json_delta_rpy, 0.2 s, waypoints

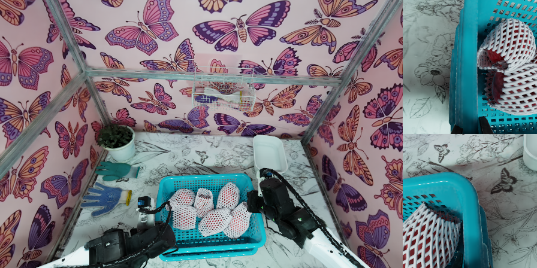R 290 -159 189, 66 24 -71, 9 -97 -24, 14. L 164 162 196, 64 -11 -76, 11 -97 24, 14. Camera -43 31 870, 68 1 -73, 4 -100 3

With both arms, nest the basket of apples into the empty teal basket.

{"right": {"position": {"x": -0.1, "y": -0.8, "z": -31.0}, "rotation": {"roll": 0.9, "pitch": -0.7, "yaw": -0.3}, "grip": 0.00}, "left": {"position": {"x": -0.1, "y": -1.1, "z": -32.7}, "rotation": {"roll": -0.3, "pitch": -0.8, "yaw": -0.4}, "grip": 0.00}}
